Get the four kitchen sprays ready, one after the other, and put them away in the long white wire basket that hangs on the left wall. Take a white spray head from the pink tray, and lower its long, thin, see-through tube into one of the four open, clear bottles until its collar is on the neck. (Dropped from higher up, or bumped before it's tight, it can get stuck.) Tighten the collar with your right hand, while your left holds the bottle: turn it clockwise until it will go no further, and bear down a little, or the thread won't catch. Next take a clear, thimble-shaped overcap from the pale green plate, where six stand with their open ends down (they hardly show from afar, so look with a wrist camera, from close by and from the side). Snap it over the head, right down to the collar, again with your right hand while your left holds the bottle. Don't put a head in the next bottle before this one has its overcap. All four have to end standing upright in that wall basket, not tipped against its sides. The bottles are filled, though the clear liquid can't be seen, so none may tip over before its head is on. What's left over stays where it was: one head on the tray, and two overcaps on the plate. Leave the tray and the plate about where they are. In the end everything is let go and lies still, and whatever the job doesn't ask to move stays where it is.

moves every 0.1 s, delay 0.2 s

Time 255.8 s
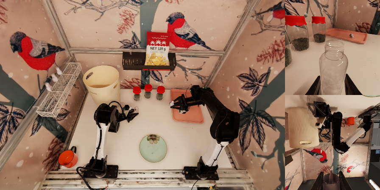C549 R550664375404528495505500400024 L494718394590506544544496411036

L532486491502506500490
L534486491502506499490
L536486492502506499490
L533486494502506499490
L536487493502506500490
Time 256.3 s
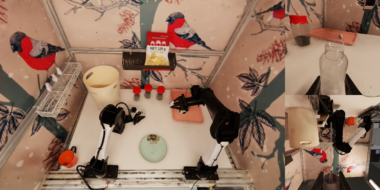C549 R550664375404528495505500400024 L508718387594506534535496406036

L537490492501506500490
L533492494499505500490
L536495492498506501490
L537498491497507502490
L534502493496506503490
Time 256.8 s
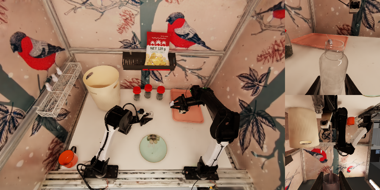C549 R550664375404528495505500400024 L524715380597502523523500403036

L536506491494506504490
L535512492492506505490
L533516493490505507490
L523521497489503508490
R500506500500500498490 L519526499487502510490
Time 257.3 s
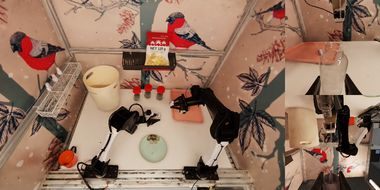C549 R550664375404528495505500400024 L536709375599497514514507401036

R500510500501500496490 L517530501486502511490
R499513500502500495490 L518530501486502511490
R499512501503500495490 L517531500486502511490
R499510502503500495490 L515531500486501512490
R499508503503500496490 L513531502486501512490
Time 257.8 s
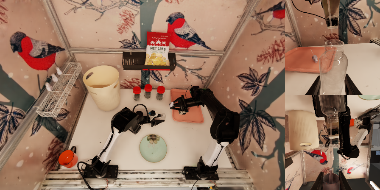C549 R550667375405530495505499400024 L544707372600494508508510401036

R500508502503500496490 L513530503486501512490
R500509502502500496490 L513529503486501511490
R500509501502500496490 L513530502486501512490
R499506502502500497490 L510530502486500512490
R499504501502500497490 L507530504486500512490
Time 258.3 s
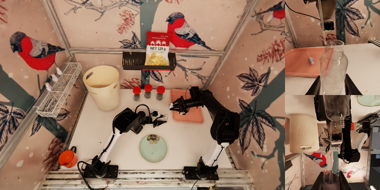C549 R550670374406534496505501400024 L548707371600494505505510401036

R499502502 L505530505486499512490
L505529506486499512490
L505529506486499512490
L505529506487499512490
L504529505487499511490
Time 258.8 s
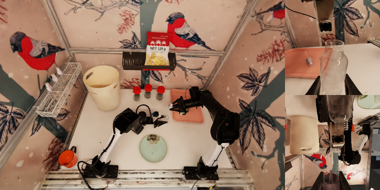C549 R550671375407536496505502400024 L550708370600494504504509400036

L503528503488500511490
L502527501489500510490
L501524500490500509490
L500520499491500507490
L500516499493500506490
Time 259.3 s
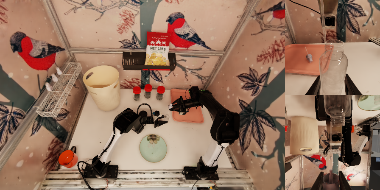C549 R550671375407537496505503400024 L551710371600499505505504400036

L499513499494500505490
L499509500496500503490
L499505499
L499502499
hold
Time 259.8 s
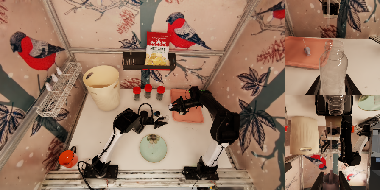C549 R550671375407537496505503400024 L551714371600504505505498400036

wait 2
R499502498
R498504497
R497507495
R498506497
R499504499
R500502501
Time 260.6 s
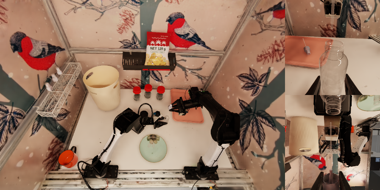C549 R549672374407537496505503400024 L551715371600505505505498400036

hold
hold
hold
hold
hold
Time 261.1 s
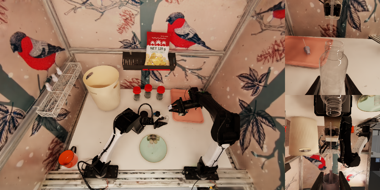C549 R549673374407537496505503400024 L550715371600505505505498400036

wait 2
R501506499
R501513499
R501521500
R501526502
R501529504
